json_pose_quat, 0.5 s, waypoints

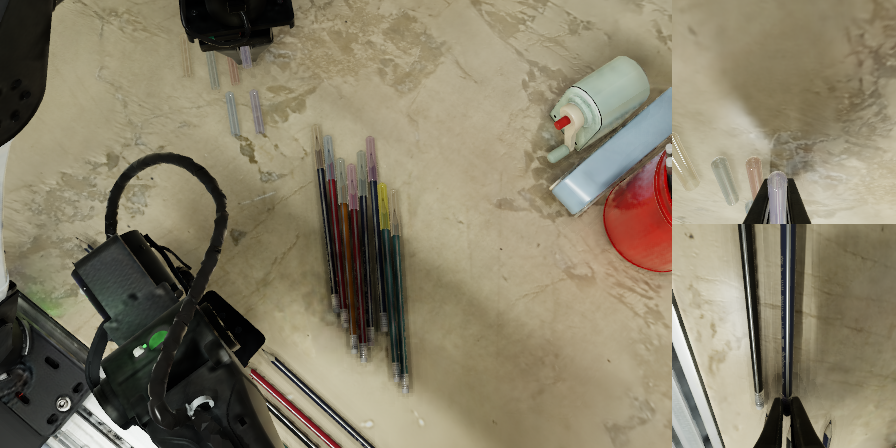R 113 135 28, 2 10 -99, 100 -6 1, 7. L 381 307 21, -9 -6 -99, 74 -67 -3, 10. Camera 150 14 756, 19 14 -97, 61 -79 0
{"right": {"position": [0.113, 0.135, 0.028], "rotation": [0.029, -0.727, -0.685, -0.041], "gripper": 0.007}, "left": {"position": [0.381, 0.307, 0.021], "rotation": [0.009, 0.912, 0.405, -0.056], "gripper": 0.010}}

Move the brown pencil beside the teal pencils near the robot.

{"right": {"position": [0.118, 0.123, 0.045], "rotation": [0.024, -0.748, -0.662, -0.038], "gripper": 0.014}, "left": {"position": [0.381, 0.294, 0.056], "rotation": [0.015, 0.915, 0.400, -0.046], "gripper": 0.019}}
